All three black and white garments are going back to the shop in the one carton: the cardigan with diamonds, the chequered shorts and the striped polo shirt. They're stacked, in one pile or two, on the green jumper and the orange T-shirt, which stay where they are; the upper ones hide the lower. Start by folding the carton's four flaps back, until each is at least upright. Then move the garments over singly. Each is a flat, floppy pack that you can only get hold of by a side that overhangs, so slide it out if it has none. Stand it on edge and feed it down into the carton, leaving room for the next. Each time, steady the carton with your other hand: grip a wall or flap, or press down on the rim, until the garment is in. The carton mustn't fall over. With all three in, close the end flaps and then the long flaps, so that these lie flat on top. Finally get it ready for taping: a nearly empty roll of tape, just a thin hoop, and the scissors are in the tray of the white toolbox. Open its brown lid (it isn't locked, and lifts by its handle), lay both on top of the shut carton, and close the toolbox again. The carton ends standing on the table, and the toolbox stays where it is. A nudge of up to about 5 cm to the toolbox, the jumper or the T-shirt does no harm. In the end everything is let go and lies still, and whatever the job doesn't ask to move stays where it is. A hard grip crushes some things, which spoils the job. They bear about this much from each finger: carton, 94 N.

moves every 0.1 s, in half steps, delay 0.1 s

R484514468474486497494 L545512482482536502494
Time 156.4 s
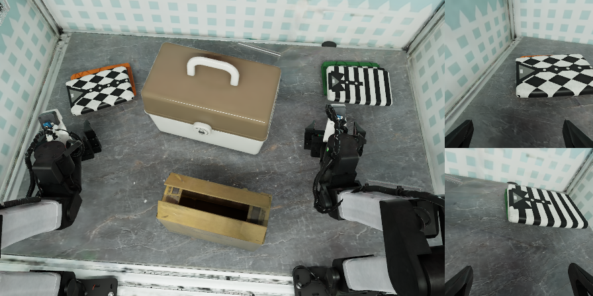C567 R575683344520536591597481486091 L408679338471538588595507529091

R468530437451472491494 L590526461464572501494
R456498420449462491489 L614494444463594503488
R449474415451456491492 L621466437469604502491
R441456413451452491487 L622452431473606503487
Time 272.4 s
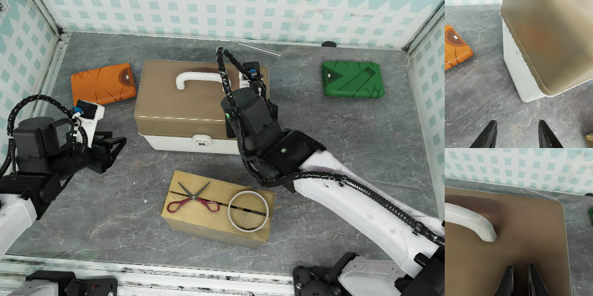C567 R517649339487555583599504514020 L440665328546561565586487451043

R542440457502502500520 L490426547547502512500
R533444466502502502511 L493446537537500509500
R520464483502502500506 L496456532530500504500
R511478491 L499462526524500501500
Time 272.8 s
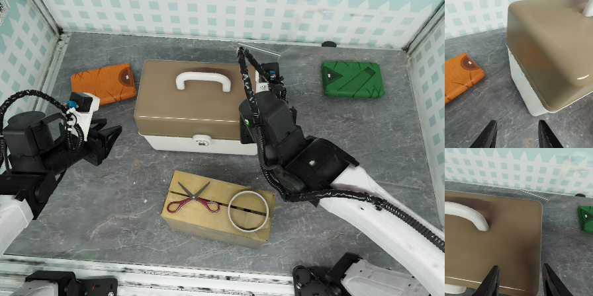C567 R522641334486553583599505514039 L439660331544555571586497449043

R504484497 L499468520518500500500
R504484499 L500476514514500500500
R502482500 L501484510510500499500
R502482500 L501490506506500499500
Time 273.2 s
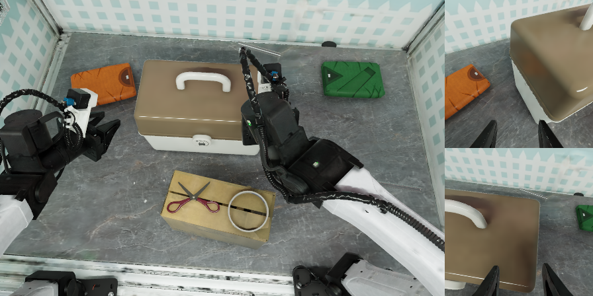C567 R523642333486554583599504514039 L439657333544550575586501449043

R502482502
R502488500
R502494500 L500506498
L501508496
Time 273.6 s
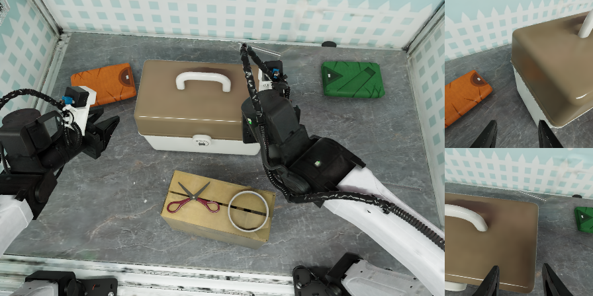C567 R523640333487553584599504513039 L439656334544548576586503449043

L501508496
L501508496
L501506496
L500506498
L500506498
L500506498
L514496500519506490500
L530484504545512484500
L539504495549516480500
L545508494551520481500
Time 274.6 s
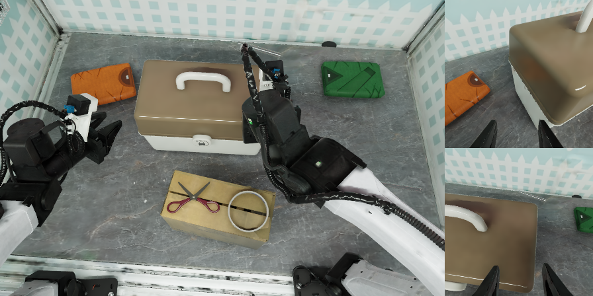C567 R523640333487553584599504513039 L440660332546542578585503448043

L547506492547520480500
L546500488547520480500
L542508487539518483500
L536522487530514486500
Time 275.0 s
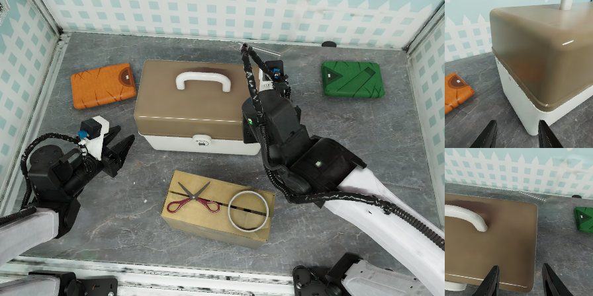C567 R523640333487553584599504513039 L444673329555529579582502443043

L538528499520512488505
L539530509511510491505
L545502524513512494500
L550480535515512494500
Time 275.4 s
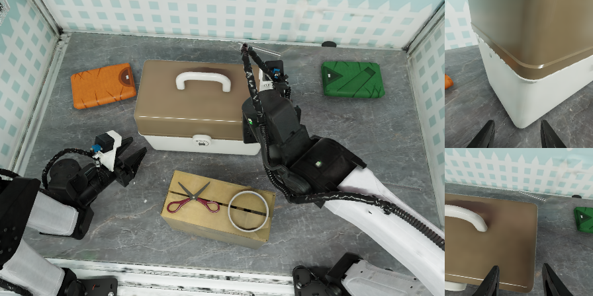C567 R523640333487553584599504513039 L450685328560527575578498438048

L543470544515514494500
L531480542508514497500
L521496541502516498500
L517502539500518498500
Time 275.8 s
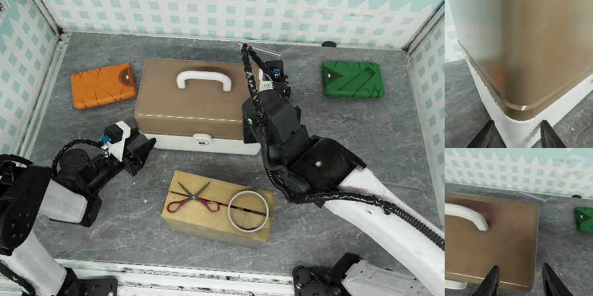C567 R523640333487553584599504513039 L455681335566520572574501433048

L515508538498518500500
L515510536496520499500
L516510534496520501500
L516512534498520502500
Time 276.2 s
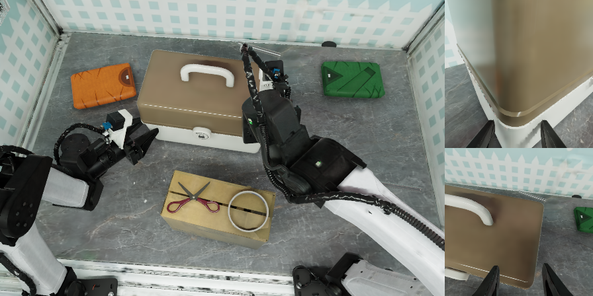C567 R523640333487553584599504513039 L456680341571519568569500428048

L513510538500518502500
L513506542502516502500
L508506531502510502500
L506506515500506502500
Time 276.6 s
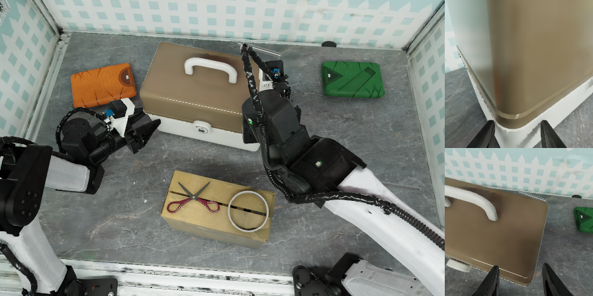C567 R523640333487553584599504513039 L457680348575518563564500423048

L496506487500508502500
L484502470500510502500
L466496453500508502500
L457482446
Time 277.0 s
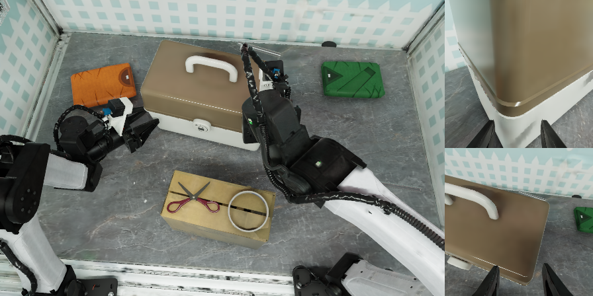C567 R523640333487553584599504513039 L454682345576520561563498422048

L462468455506504501500
L470466466508504501500
L487480478506504503500
L498492488
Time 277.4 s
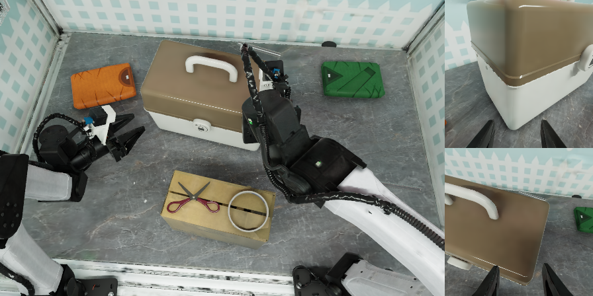C567 R523640333487553584599504513039 L447678340576519563564500423048

L505496493
L505498495
L505496495
L505496495
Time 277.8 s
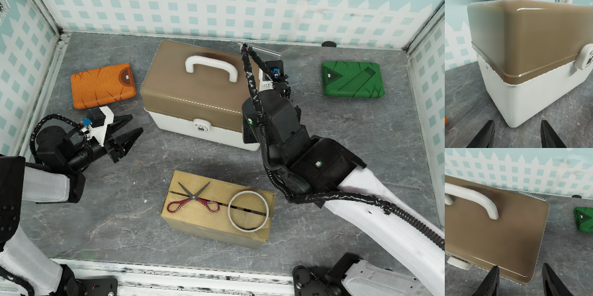C567 R523640333487553584599504513039 L447678340576519562563500423048

L504496497
L503496496
hold
hold
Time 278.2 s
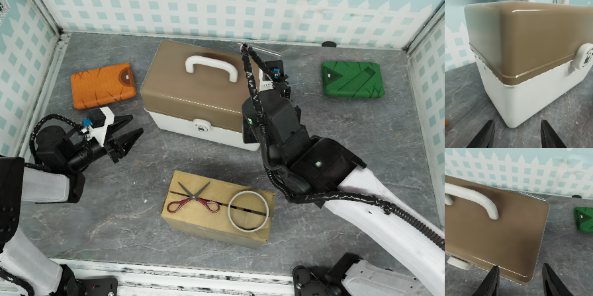C567 R523640333487553584599504513039 L447677339577519561562501422048

hold
hold
hold
hold
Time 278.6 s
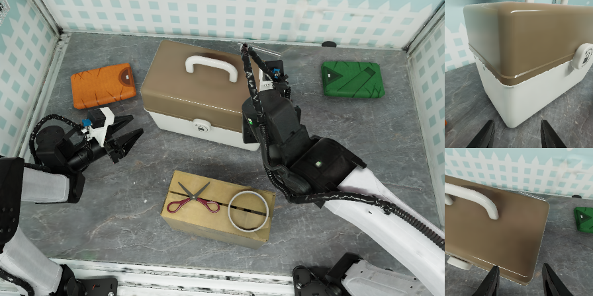C567 R523640333487553584599504513039 L447677339577519561562501422048

hold
hold
hold
hold
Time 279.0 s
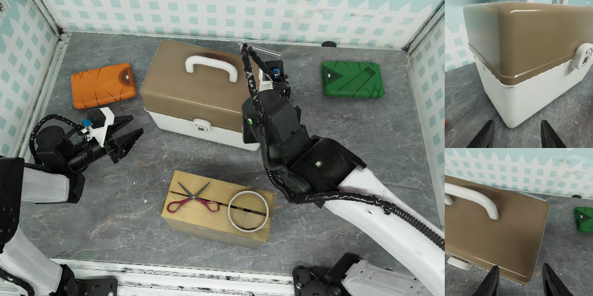C567 R523640333487553584599505513039 L447677339577519561562501422048

hold
hold
hold
hold
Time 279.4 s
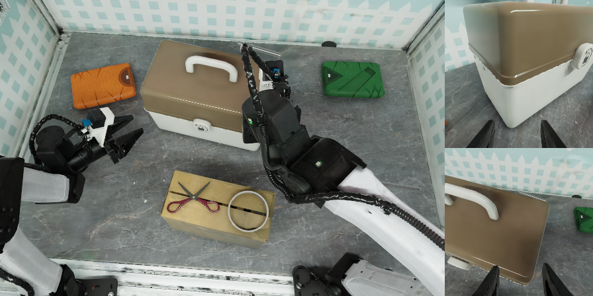C567 R523640333487553584599505513039 L447677339577519561562501422048

done
